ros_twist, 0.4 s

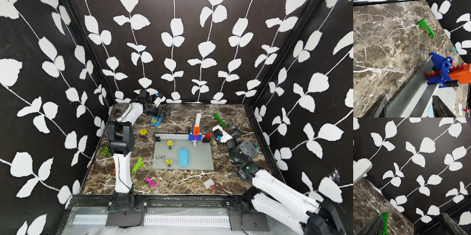R 311 -176 304, 98 20 10, 6 -67 74, 70. L 487 124 171, 21 -81 -54, -57 -55 61, 55. Camera -124 59 883, 63 0 -77, 1 -100 1

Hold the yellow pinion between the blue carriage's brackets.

right_twist: {linear: {x: 0.000, y: 0.000, z: 0.000}, angular: {x: 0.00, y: 0.00, z: 0.00}}
right_gripper: {position: 0.069}
left_twist: {linear: {x: 0.040, y: 0.098, z: -0.005}, angular: {x: 0.13, y: 0.56, z: 0.61}}
left_gripper: {position: 0.055}
